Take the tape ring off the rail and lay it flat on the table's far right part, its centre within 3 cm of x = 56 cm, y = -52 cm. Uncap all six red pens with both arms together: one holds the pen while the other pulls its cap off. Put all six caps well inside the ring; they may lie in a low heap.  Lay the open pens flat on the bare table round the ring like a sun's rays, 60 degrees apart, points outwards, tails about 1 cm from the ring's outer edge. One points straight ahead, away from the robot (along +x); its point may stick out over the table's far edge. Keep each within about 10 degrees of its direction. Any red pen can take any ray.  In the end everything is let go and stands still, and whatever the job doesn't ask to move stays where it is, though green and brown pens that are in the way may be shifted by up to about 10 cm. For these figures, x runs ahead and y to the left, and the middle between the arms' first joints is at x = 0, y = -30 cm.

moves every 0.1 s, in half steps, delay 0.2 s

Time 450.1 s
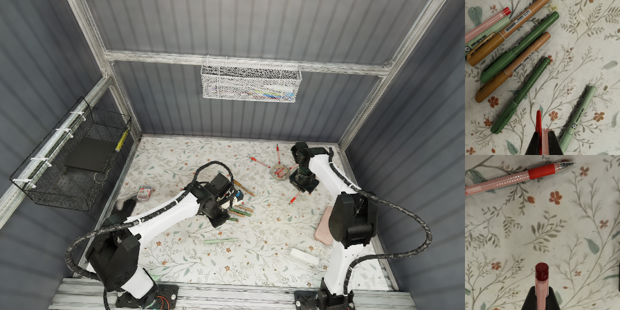C551 R580698362517599503573490433008 L495696333528595512551496414010

R519498477491400521493 L625470633533484472491
R521502477493422516493 L631470633532484470491
R507508482495448512493 L633470633534484468491
R497508486494468508493 L633470633534482466491
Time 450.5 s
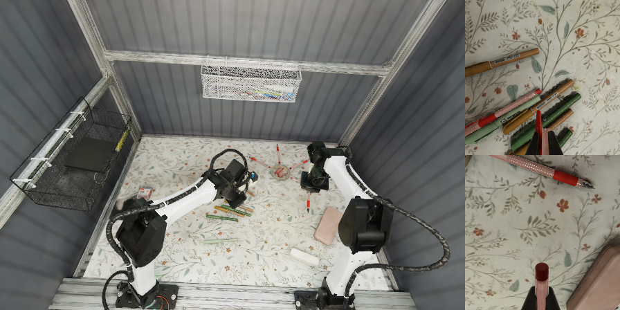C551 R586694360506600505597495478008 L513693353538589527555502417010

R491510490496480506493 L635472631536482462491
R491510490496488506493 L637472629536482458491
R491510490496492506493 L639474625535482452491
R494510492496496504493 L643472622537482448491
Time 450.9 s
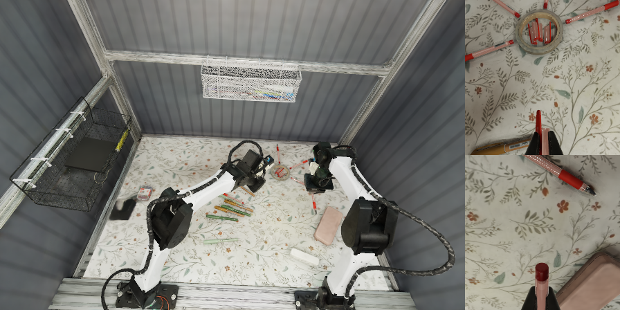C551 R588694359503600504600497493008 L535691373550576542560505420010

R494506494 L638468615539480442491
R496504496 L632462607543480438491
R498504498 L596498573530486454491
L564532541516490471491
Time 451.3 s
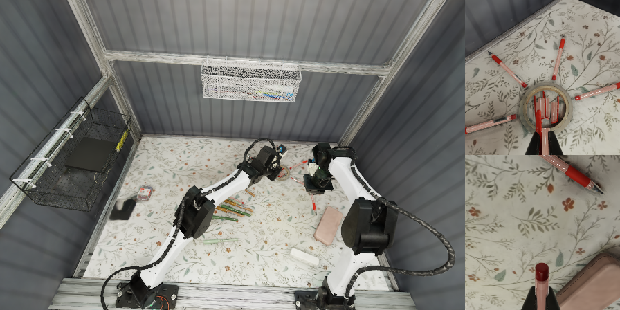C551 R587695358501600503600499495008 L557691392562554557567503426010

L529558516503494488491
L512564507500494496491
L500572500494496504491
L496578496490498509491
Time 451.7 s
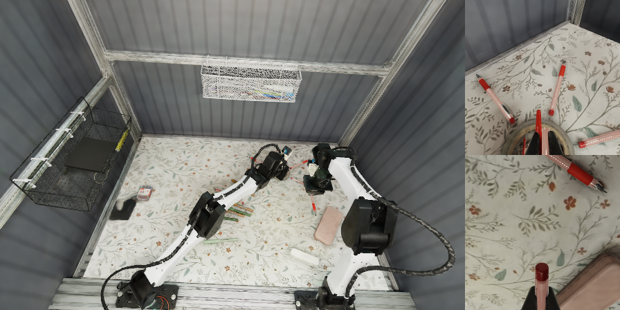C551 R587695358501600503600499495008 L567699399565542563569500428010

L496562496492498506491
L498546496494498504491
L500526494
L502512496
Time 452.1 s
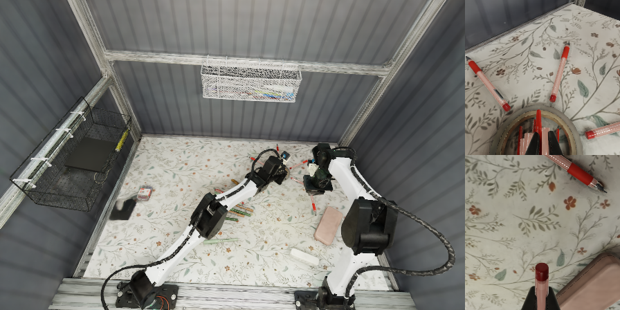C551 R587695358501600503600499495008 L566708398564547561569500428010

L502512496
L500512498
L500512500
L500510500
L500506500
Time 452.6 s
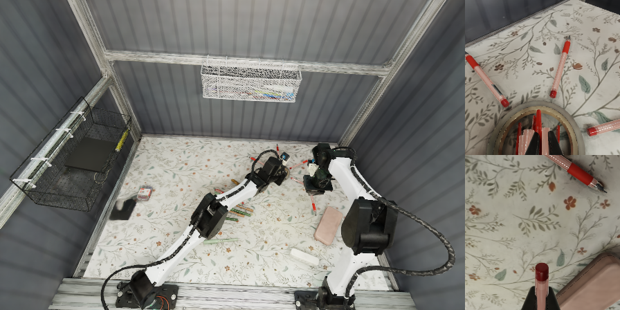C551 R587695358501600503600499495008 L566709398563548561569500428010

L500506500
L500504500
hold
hold
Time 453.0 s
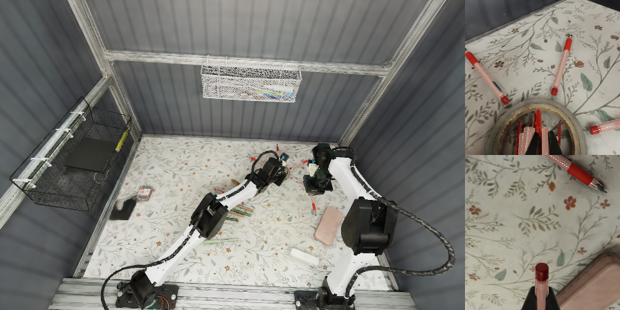C551 R587695358501600503600499495008 L566710398563548561570500428010

hold
hold
L500500500500500500515
L500500500500500500515
L500500500500500500512
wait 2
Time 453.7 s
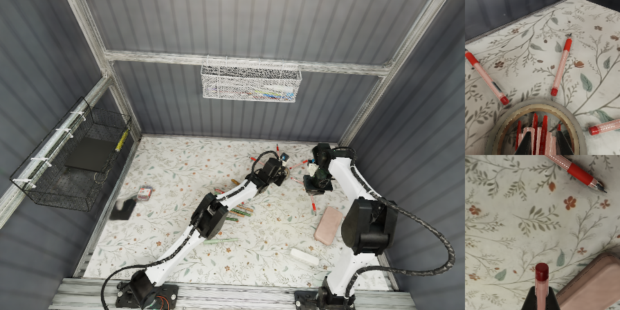C551 R587695358501600503600499495008 L566710398563548561570500428023

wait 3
L500456506506500494500
L499410514511500489500
R500500502 L483388519513506489500
R498502504502500502493 L467366522515514489500
R480508533506502502493 L433352516518526491500
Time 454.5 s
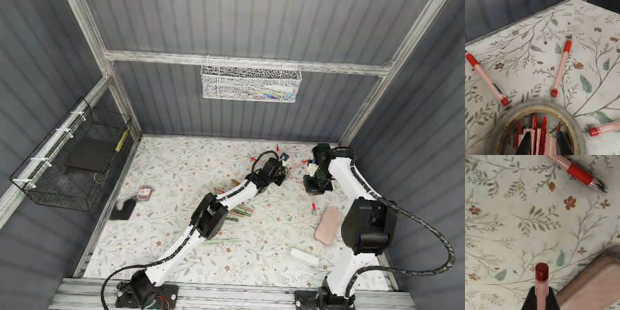C551 R587695358501600503600499495008 L566710398563547562570500428023

R459514560512504501493 L401342517520536491500
R427522590516504503493 L366358507518538493527
R404532603518504503493 L352378498516538493527
R397544596514504503493 L348408468512538493514
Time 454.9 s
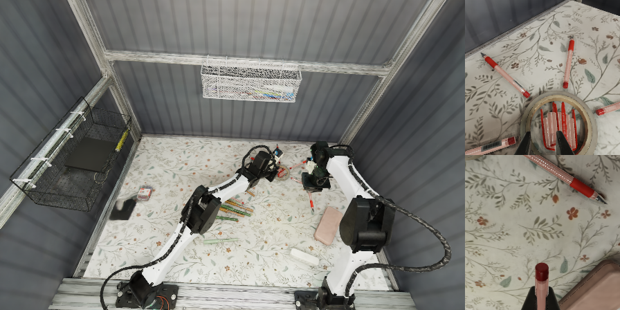C551 R584695363501600507600500494008 L554702400568548556563501423030

R402552583510502503493 L355424444510540493500
R431566550500502502493 L363434419509540489500
R453576525492500500493 L371432407511540487500
R478574501486500499493 L378432393515538483500
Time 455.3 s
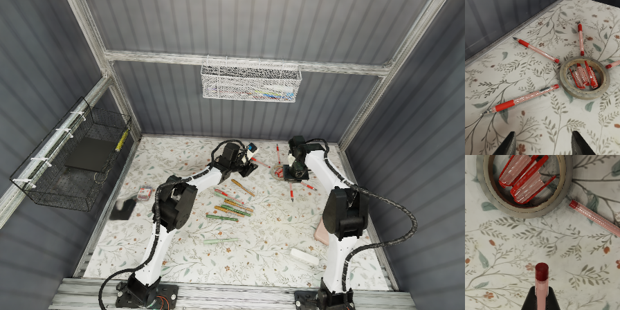C551 R568701377499599514600502496008 L525697397573550547554499416050

R492568494484500497493 L383434382517536481500
R499554490486500499493 L393442370517536479500
R501546486486498499493 L400448363517534479500
R501532488490498499493 L412454355519534477500
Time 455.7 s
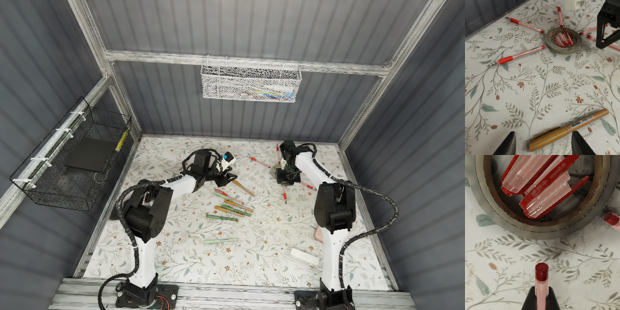C551 R564712378500600507600501495008 L502696381580548537544495411050

R501524490492498498493 L417460346519532475500
R502520492494498498493 L429466340519530473500
R502518492 L435472335519528473500
R500518492 L450478347519524475500
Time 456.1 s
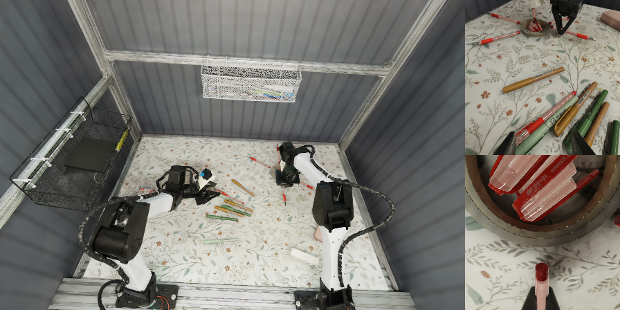C551 R564714378500600505600500495008 L485696359586540530536493407050

R500518492 L460482360517520475500
R500516492 L477480403519514483500
R500512494 L485476441519510489500
R500506496 L494472472518508493500
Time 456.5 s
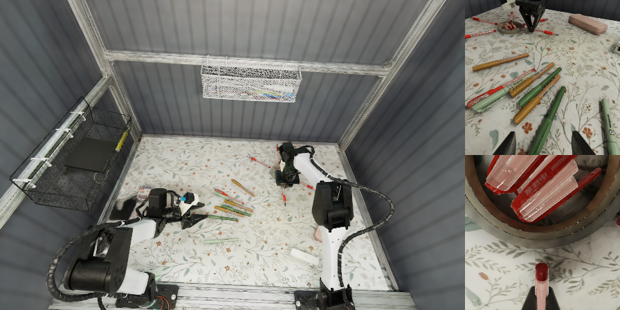C551 R564716377500600504600500495008 L475698336591531527530493405050

R500502496 L497476484514508493500
L499482484508508494500
L499484484504506494500
L501486484504506494500
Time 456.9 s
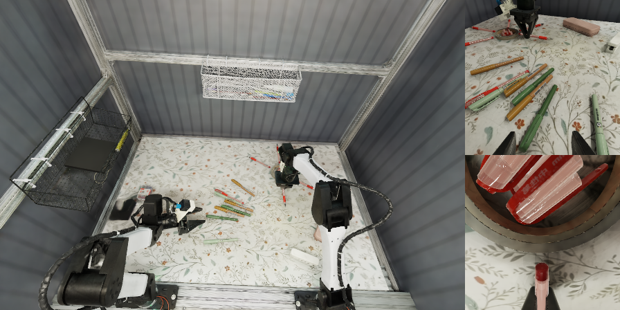C551 R564717377500600503600500496008 L474696333592528528529499404050

L501488484502506494500
L501488488502506496500
L500490492
L500496494
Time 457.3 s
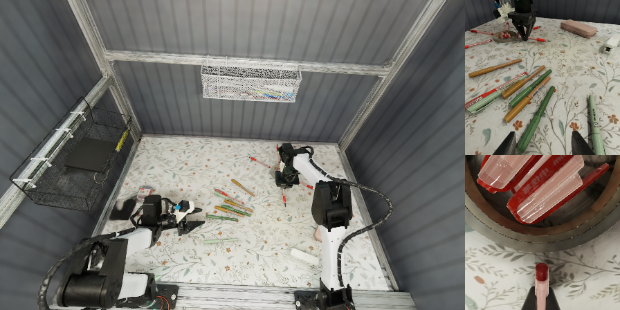C551 R564717377500600503600500496008 L474695332593526527528499404050

hold
hold
hold
hold
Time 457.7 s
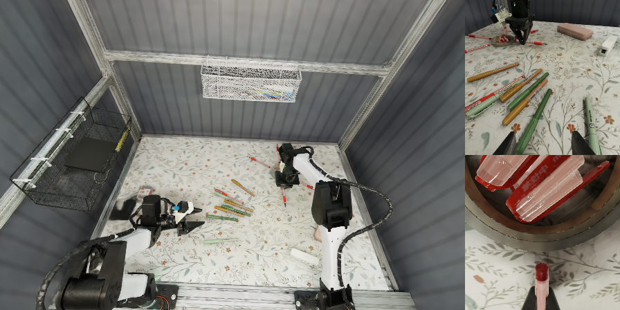C551 R564717377500600503600500496008 L474694331594525525526500403050

hold
hold
L500498504
L500498504
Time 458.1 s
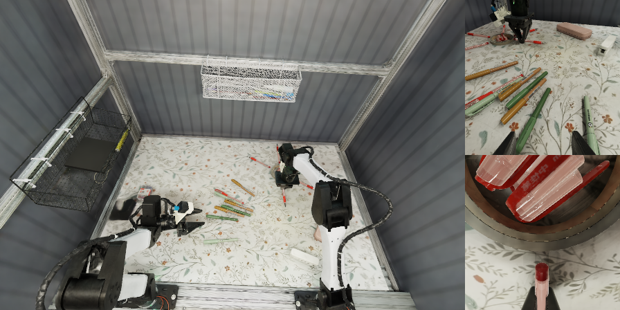C551 R564717377500600503600500496008 L474695330594525525526499403050

L500498504
L500498504
L500498504
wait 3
R500500500500500500515
R500502500500500500515
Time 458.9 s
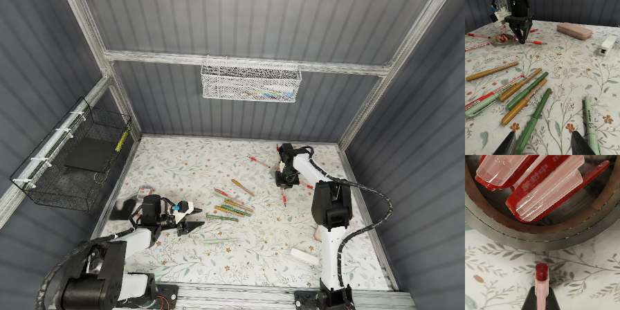C551 R564717377500600503600500496008 L474694331594525525526499403050

R500500500500500500512
hold
hold
hold
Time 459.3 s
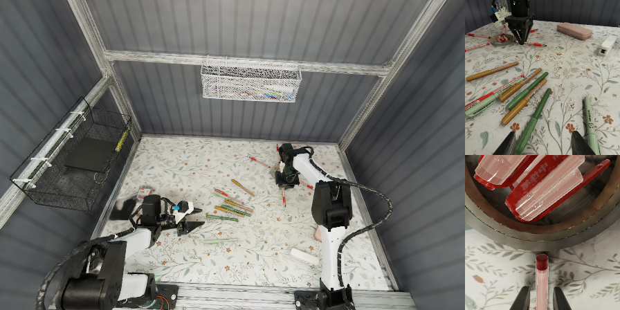C551 R564717377500600503600500496021 L474694331594525525526499403050

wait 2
R495464514512500503500
R487428527524498507500
R455402551545480516500
R422376572565462524500
R372374585584436529500
R337384593596418533500
R314410570598408529508
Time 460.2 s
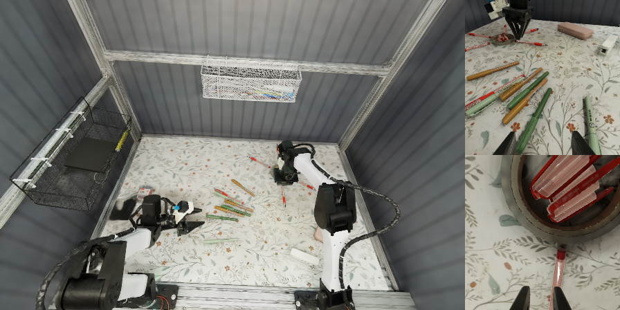C551 R559709380494599516600505507021 L474694331593525525526499404050

R304426551598404527508
R319440520589410523505
R332440505583416523500
R388476496553442515500
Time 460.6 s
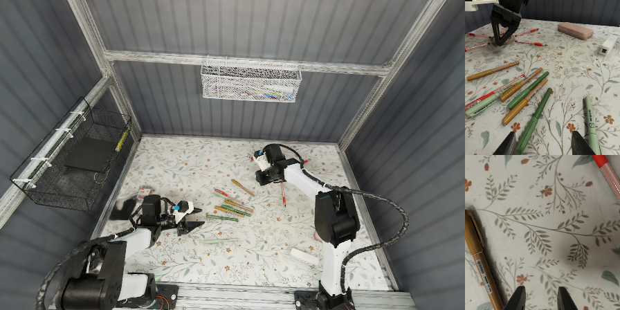C551 R532706382469587539585507552029 L474694331593525525526500404050

R435510492527466509500
R470502506516484505500
R485496513510492505500
R491490517510496505500
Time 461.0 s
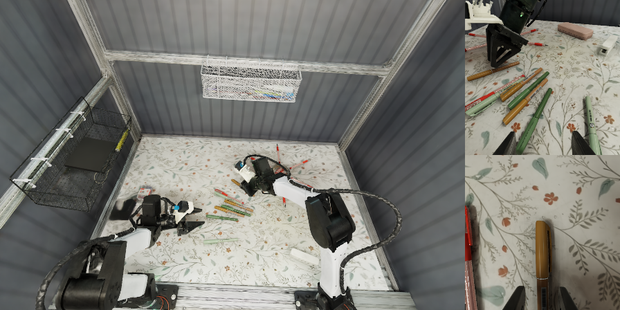C551 R516710377454579541566499575029 L474694331593525526526500404050

R493484518510498507500
R493482518510498507500
R495484518508500508500
R493486514506500508500
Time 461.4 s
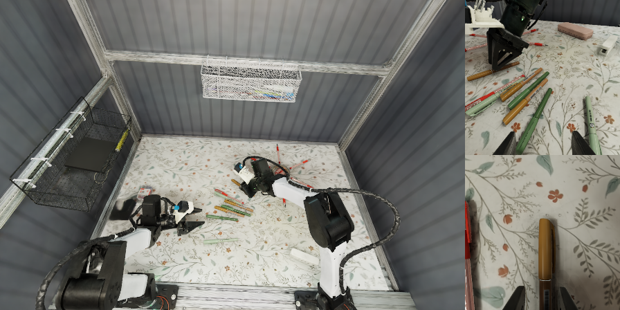C551 R515712377454578541565498576029 L474694331593525526526500404050

R495490510504500506500
R496492506
R500496504
hold
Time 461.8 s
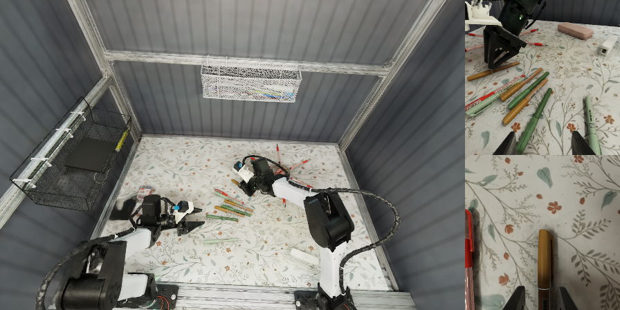C551 R514710378451576543564498577029 L474694331593525526526500404050

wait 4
R508514502496502498500
R514528503494502496500
R514538501492502494500
R510538497492502494500
R504532494494500496500
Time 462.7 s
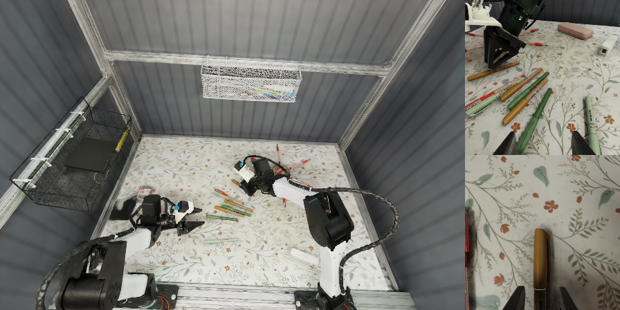C551 R515712379451576543565498576029 L474694331593525526526500404050

R502528494494500496500
R502530492494500496500
R502534492492500496500
R503542488492500494500
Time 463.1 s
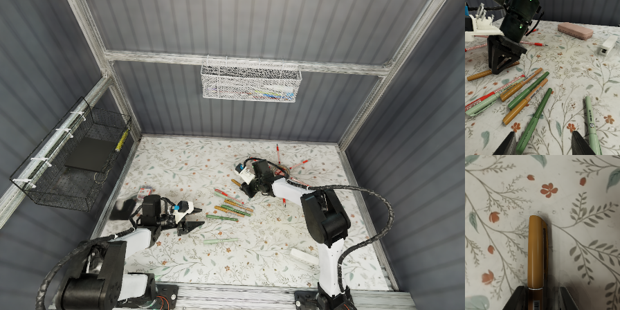C551 R516716379453578541565500576029 L474694331593525526526500404050

R505550486488500493500
R507550484487500491470
R511550481487500491470
R515550481487502489488
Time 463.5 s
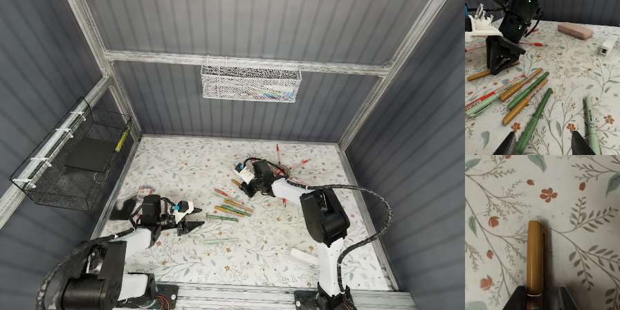C551 R515716379451577541564501576021 L474694331593525526526500404050

R517550481487502487489
R517550479487502487489
R517550481487502487490
R517550481487502487490
R517550481487502487490
R517550481487502487490
R511504483496506492490
R505458486504508496490
R497464484506510498490
R487472483506510500490
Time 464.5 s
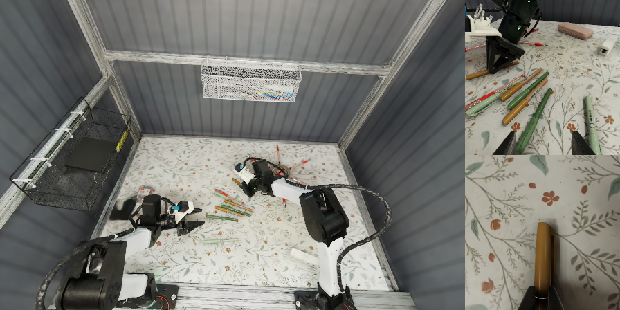C551 R515716380450576541564501576012 L474694331593525526526500404050

R481486485504504500490
R483496489502500500490
R492494494
R496492498
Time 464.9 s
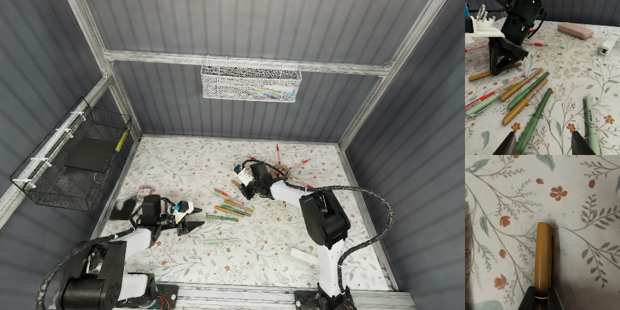C551 R514716377452577542566501575012 L474694331593525526526500404050

R498494498
R496492498
R498494498
R498492498
R498492498
R498492498
R498494498
R500494498
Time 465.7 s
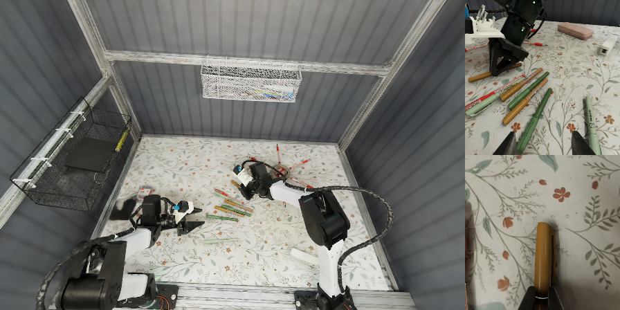C551 R513716376452577542566501575012 L474694331593525526526500404050

R502494498
R502494498
R500494498
R500494500
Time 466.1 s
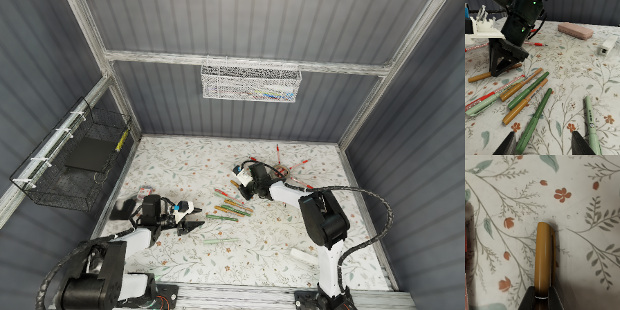C551 R513716376452577542566500575012 L474694331593525526526500404050

R500494500
R500494500
R500496500
hold
hold
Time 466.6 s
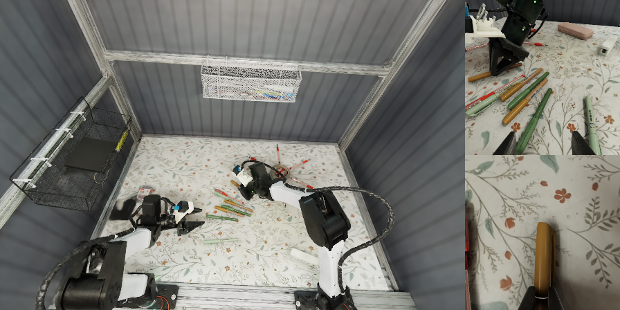C551 R513716376452577543566500575012 L474694331593525526526500404050

hold
R500500502500500500515
R500500502500500500515
R500498502500500500513
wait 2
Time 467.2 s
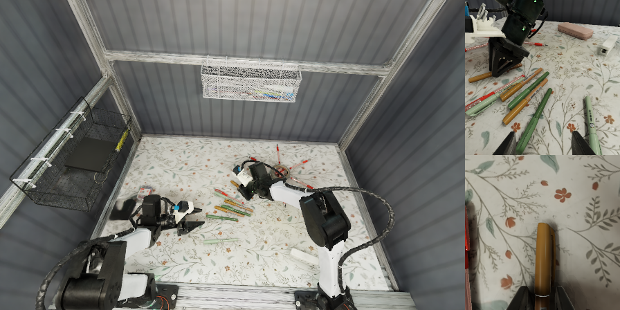C551 R513716376452577542566500575025 L474694331593525526526500404050

hold
R498498502
R498498504
R500468500504498502500
R500438496508498502500
R502444470495488480500
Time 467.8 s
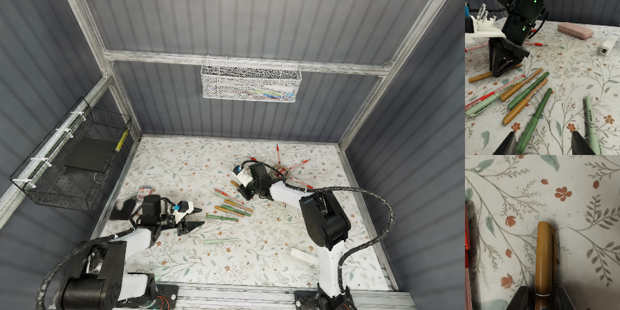C551 R513716376452577542566500575025 L474694331593525526526500404050

R505464446482480459500
R502492426467468444500
R507518405456462432500
R504552422459468446500
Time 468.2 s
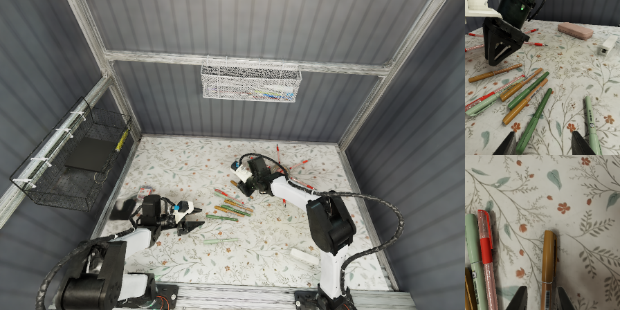C551 R511704374456580540563496578025 L474694331593525526526500404050

R501586440464476458500
R511594453470486470500
R516572469479494479500
R513544483487496487500
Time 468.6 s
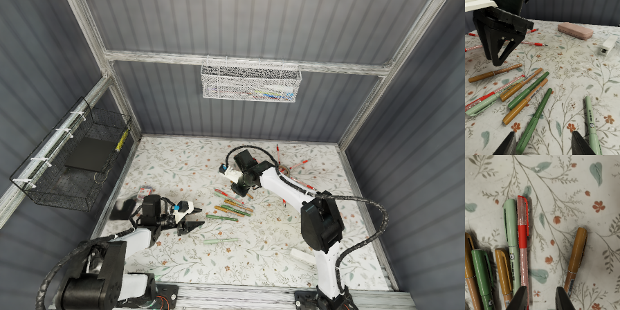C551 R507703366468592524549494587025 L474694331593525526526500404050

R508528492494496492500
R506528494494496494500
R506528494494496494500
R504528494494498494500
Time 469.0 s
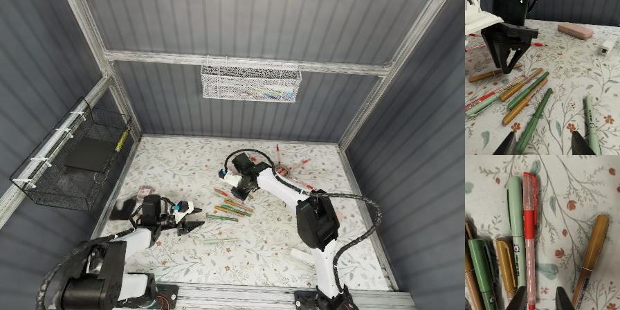C551 R508707364472594519548496588025 L474694331593525526526500404050

R504524496494498494500
R502514498
hold
R500496502
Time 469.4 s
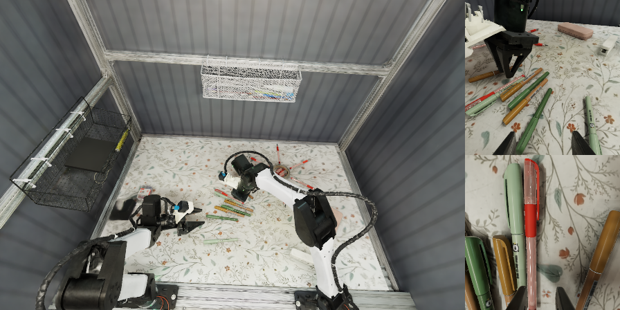C551 R509710363474595516547498588025 L474694331593525526526500404050

R500496502
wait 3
R498510496
R498522492496500498500
R498532492494500496500
R499542490492500494500
R501548488492500494500
R501546488492500494500
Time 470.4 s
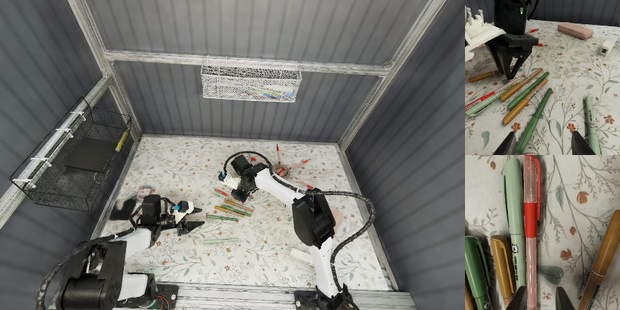C551 R509712363475596515546498589025 L474694331593525526526500404050

R501538488494500494500
R501538488494500494500
R501528490494500496492
R501528490494500496492
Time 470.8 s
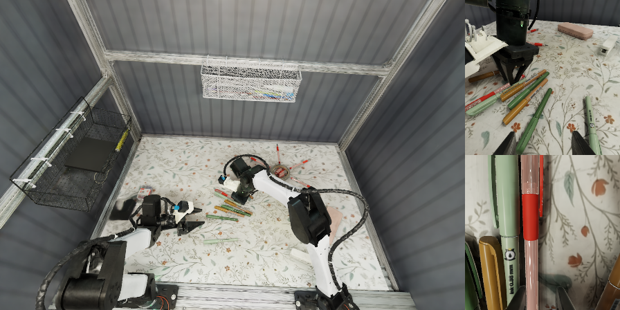C551 R509717362477597512546500589025 L474694331593525526526500404050

R502528492496500496495
R504528492
R504528492
R504528494
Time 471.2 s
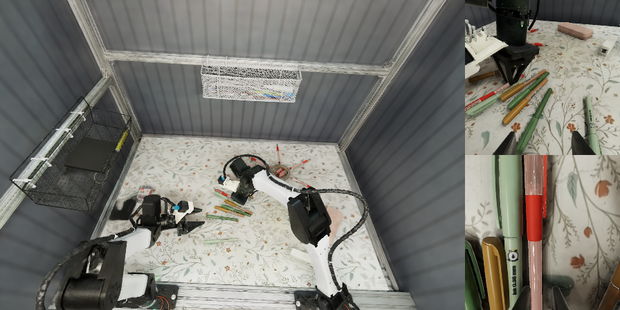C551 R509717362477597512546500589018 L474694331593525526526500404050

R506534492494500496494
R505542490492500494494
R505542490492500494484
R507542488494500494487
R509540485492500494493
R509538485492500494493
